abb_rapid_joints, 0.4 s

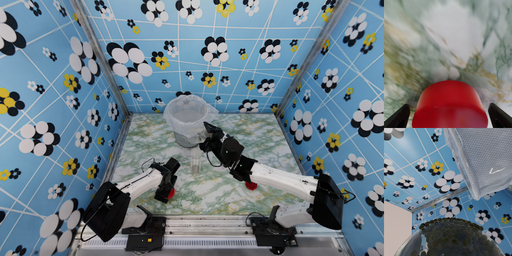R joints 54 82 57 25 23 116, 327 29 329, 86 51 -1, -23 38 -90, 64. L joints -32 75 35 -48 0 -104, 156 208 17, 1 -1 -100, 95 -31 1, 92. Camera -118 77 881, 64 0 -77, 0 -100 0
T_ROB_R: MoveAbsJ [54.3,82.2,57.0,25.3,23.2,115.8], vmax, fine, tool0;
T_ROB_R: g_MoveTo 64.1;
T_ROB_L: MoveAbsJ [-32.2,75.0,34.6,-47.9,0.0,-103.7], vmax, fine, tool0;
T_ROB_L: g_MoveTo 91.8;

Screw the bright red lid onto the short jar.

T_ROB_R: g_MoveTo 22.8;
T_ROB_L: MoveAbsJ [-32.1,75.0,34.7,-47.9,0.1,-103.2], vmax, fine, tool0;
T_ROB_L: g_MoveTo 31.8;
